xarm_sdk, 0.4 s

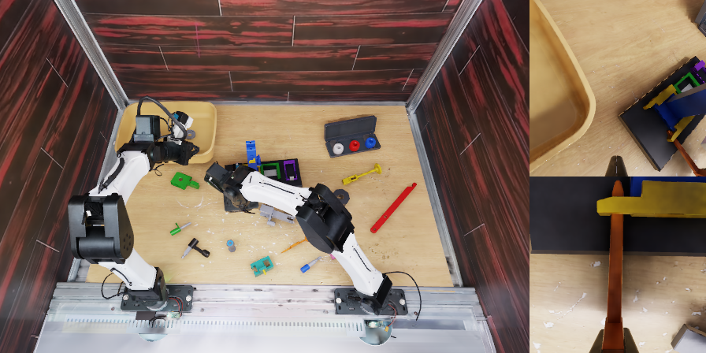R 286 73 38, 23 2 -97, 13 -99 1, 12. L 422 219 153, 51 -54 -67, -47 -83 30, 0. Camera -137 -15 981, 49 2 -87, 2 -100 -1
right.set_servo_cartesian([285.9, 73.2, 38.0, 179.3, -13.1, 7.4])
right.set_gripper_position(106)
left.set_servo_cartesian([421.7, 219.3, 153.1, 155.9, -42.7, -12.9])
left.set_gripper_position(0)

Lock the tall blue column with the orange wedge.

right.set_servo_cartesian([309.4, 73.6, 40.0, 179.3, -14.5, 6.9])
right.set_gripper_position(61)
left.set_servo_cartesian([421.8, 219.3, 153.2, 155.9, -42.7, -12.9])
